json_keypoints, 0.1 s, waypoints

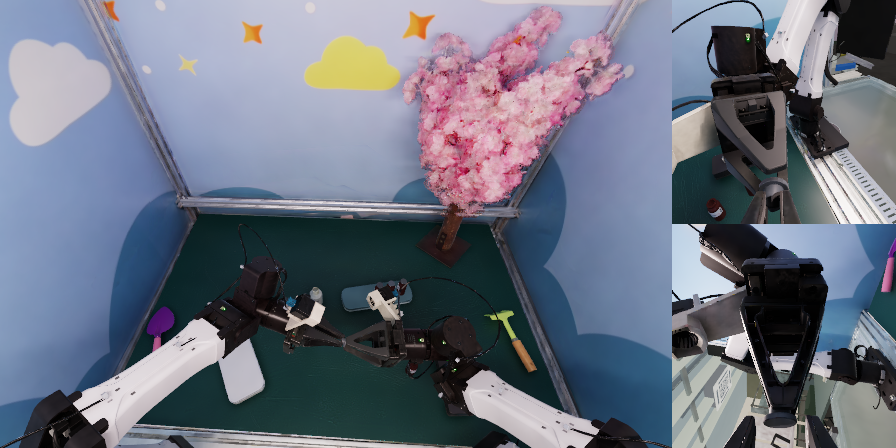R 176 -31 281, -3 99 11, 12 11 -99, 31. L 184 -5 283, -31 -94 -16, -94 33 -8, 10. Camera -56 -1 860, 68 0 -73, -1 -100 0
{"right": {"points": [178.8, -150.6, 267.4, 172.7, -34.2, 305.9, 178.9, -28.5, 255.5]}, "left": {"points": [221.2, 107.1, 302.6, 169.5, -0.3, 282.2, 197.7, -10.1, 284.6]}}

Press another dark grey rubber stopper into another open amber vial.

{"right": {"points": [178.1, -151.0, 267.2, 172.4, -34.5, 305.5, 178.4, -28.9, 254.5]}, "left": {"points": [219.9, 107.3, 303.9, 174.1, -2.0, 282.6, 193.0, -8.4, 284.1]}}
